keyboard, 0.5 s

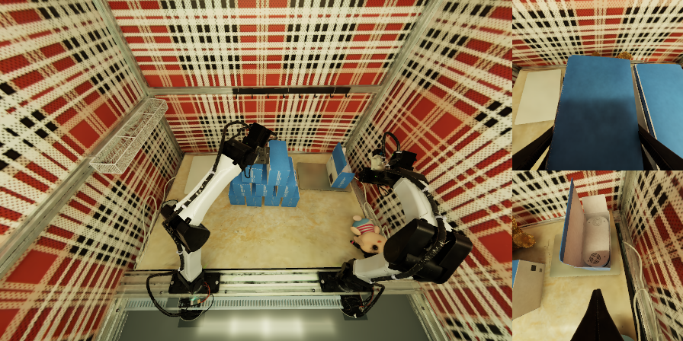R 495 588 452, -2 74 68, 98 14 -11, 0. L -11 476 478, 6 69 72, 100 -2 -6, 83. Camera 799, 0 77 63, 100 1 0

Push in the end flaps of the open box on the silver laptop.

L> a2 r6 s2 i1 z11
